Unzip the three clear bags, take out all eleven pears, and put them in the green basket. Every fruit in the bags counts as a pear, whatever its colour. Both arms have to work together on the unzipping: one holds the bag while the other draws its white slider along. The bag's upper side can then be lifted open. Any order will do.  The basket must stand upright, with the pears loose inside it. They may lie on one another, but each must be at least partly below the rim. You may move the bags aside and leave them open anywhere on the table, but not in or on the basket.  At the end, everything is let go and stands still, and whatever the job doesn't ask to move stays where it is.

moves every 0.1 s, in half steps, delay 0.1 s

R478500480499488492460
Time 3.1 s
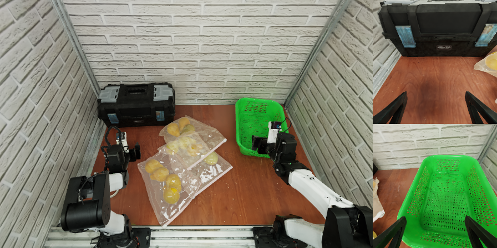C551 R586679377492541591600508505091 L428693380491535593599498510092

R456498462500474484460
R436496444500464478460
R431498437499458474476
R429504437497458472485
R431512435495458470500
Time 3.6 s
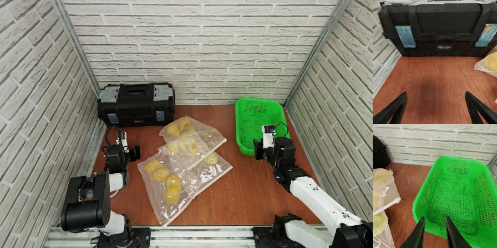C551 R577677370481540590598499521030 L428693380491535593599498510092

R431516433493456471500
R435516432493458471500
R435516432495458470500
R435516432495458470500
R439514434495460468500
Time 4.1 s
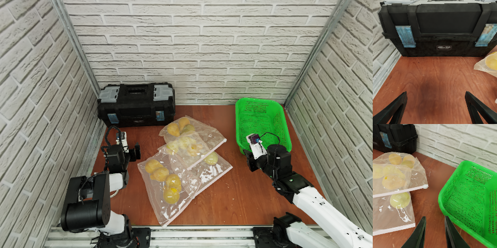C551 R563677357463545581586484548029 L428693380491535593599498510092

R443512436497462468500
R443506440499462468500
R444494444501464470500
R444484445503464472500
R444484445503464472500
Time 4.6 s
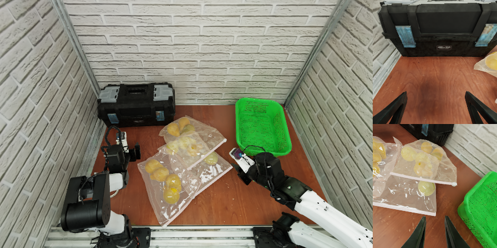C551 R548679342448556565561471574029 L428693380491535593599498510092

R446490445503464472500
R446494447503464472500
R446496447503466472500
R446494447503466472500
R444490447503464474500
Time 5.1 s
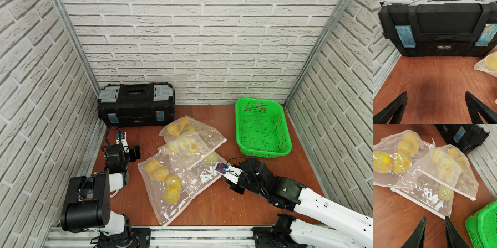C551 R535679329442565549533463587029 L428693380491535593599498510092

R444490449503464474500
R444490447503464474500
R444492445503464474500
R444494445505462473500
R444496445505462471500
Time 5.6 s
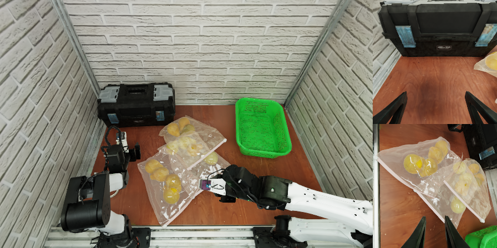C551 R523678317442574534503460592029 L428693380491535593599498510092

R444500447503460472500
R442502448503458472500
R449506451503458472500 L501474486495506492467
R453510451501458474500 L501448472490512485467
R468510459500466478500 L503434472490514483482
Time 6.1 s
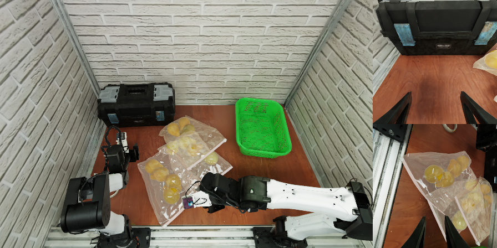C551 R511679308448583521472460588029 L428692377494538592600496508060

R468514461500468480500 L509422471490516481500
R466516459500468480500 L520438462481520476500
R466516463498472484500 L522464458477518476500
R460526460498474484500 L525464455475522472500
R455534458499476486500 L531464454473524471500
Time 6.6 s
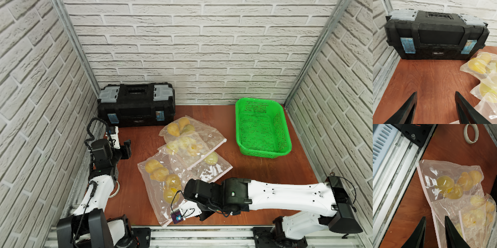C551 R504682302455588513454464581029 L428676372505541591599486501059

R445544455498474484500 L533458450470528465500
R443552458499476486500 L539450448472532461500
R444558466499476488500 L546448441472536459500
R444560468499476490500 L554452436469538457500
R447556471499476492500 L558458436469538457500
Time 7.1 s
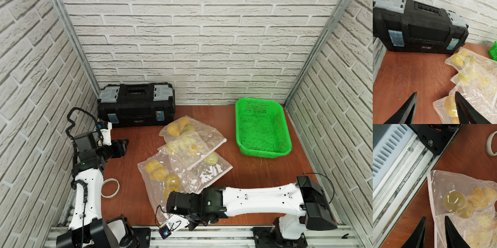C551 R495694296464593507439471574029 L430666366526551582593465491059

R449548475497478494500 L556466440472534459500
R458536478498480496500 L551470444476530464500
R468520483498486498500 L542478457485522473500
R474516483498488498500 L534476464488518477500
R476516482498488498500 L529476471490516479500
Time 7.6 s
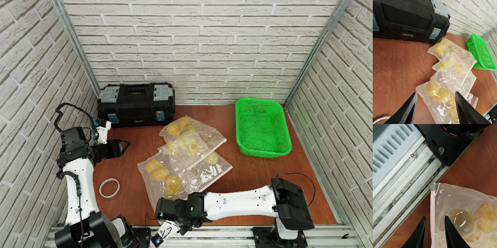C551 R488702294468595503431474568029 L436662359546555570584448485059

R476520482498488498500 L522472476492514481500
R480522484498490496500 L520472480496512484500
R482520484498490496500 L520474480496512484500
R482516486498492498500 L518474482497512486500
R484516486498492498500 L516472484497510486500
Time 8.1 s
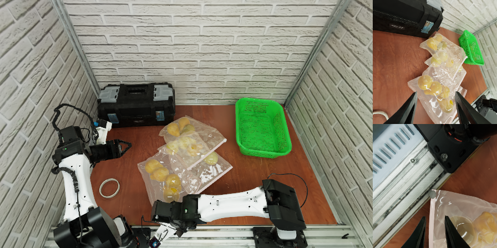C551 R485705293469595502428475565029 L438659356554555564579441483059

R484516486498492498500 L516474482497510486500
R487512487498492498500 L514478484499508488500
R491508487498494498500 L511482489501506490500
R493504489 L509484493501504492500
R495504488 L508484495503504494500
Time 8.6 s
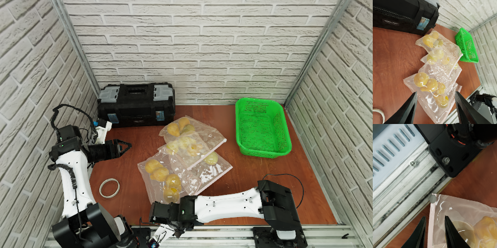C551 R484707292470595501427476563029 L439658354558554561577438483059

R495504490 L508484497503502494500
R495506490 L506484497503502494500
R497504490 L506486499502502496500
R499502494 L504490500
R502502498 L502494500
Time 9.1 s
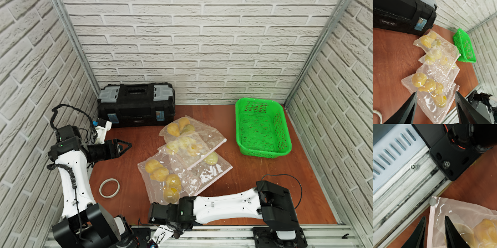C551 R483707291470595500426476562029 L440656354559552561575437481059

hold
R504502500
R504502502
R504502502
hold
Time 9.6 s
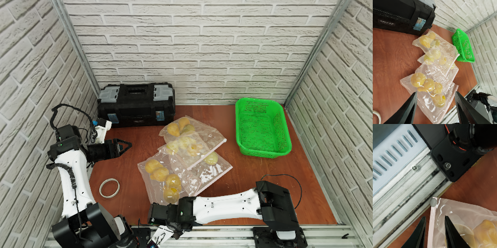C551 R483707291470595500425477562029 L440656354560552561575436481059

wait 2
R496520500
R492534501500498500500
R488544499
R488542499500496502500
R490536501
R492530501
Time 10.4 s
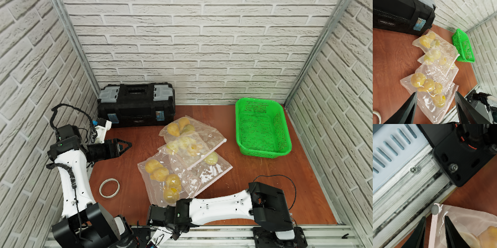C551 R482713291471596499424478561029 L440656354560552561575436481059

R494528501
R496524502
R502524502
R506526499
R510528499
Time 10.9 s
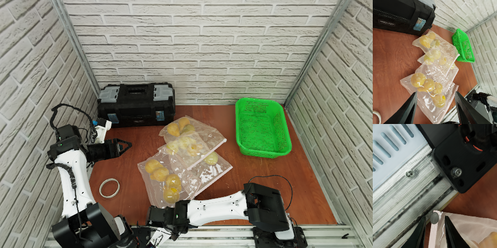C551 R481716290470595499424477561029 L440656354560552561575436481059

R510524501
R510518501
R506512501500500500495
R504510502500500500495
R504510502500500500495
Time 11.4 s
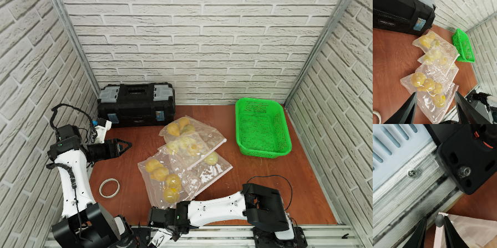C551 R481718290470596499424477561025 L440656354560552561575436481059

R504510502500502500495
R504508502500502500495
R504508502500500500495
R506506501500500498495
R506506501500500498495
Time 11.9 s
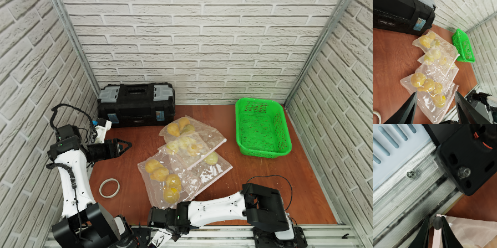C551 R481718290469595499424476561016 L440656354560552561575436481059

R508506501500500498495
R508506501500500498495
R508504501500500498495
R506504499500500496495
R508504499500500496495
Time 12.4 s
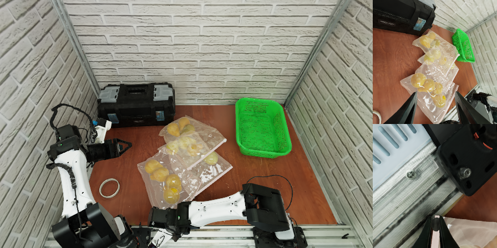C551 R481718290469595499424476560012 L440656354560552561575436481059

R508504499500500496508
R506504499
R506504499
R506504499
R506504499
R506504499
R506504499
R506504499
R504502500
R504502500
R504504500
R504502500
R504502500
R504502500
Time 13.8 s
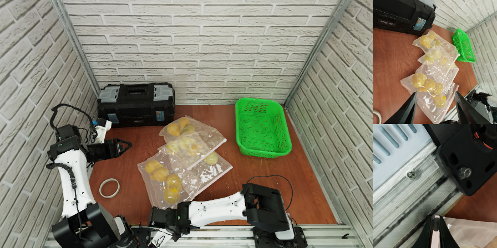C551 R481718290469595499424476560012 L440656354560552561575436481059

hold
hold
hold
R500492498500500500490
R498480498
R491450495
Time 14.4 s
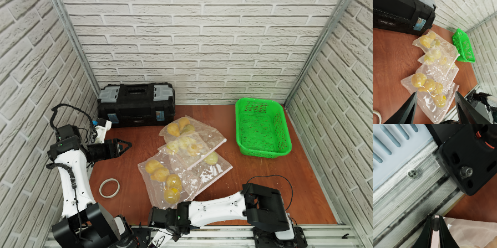C551 R482718290470596499423477560011 L440656354560552561575436481059

R485422492
R475416493501502508490
R467396493501504514490
R464378498504504520490
R460366500505506526490
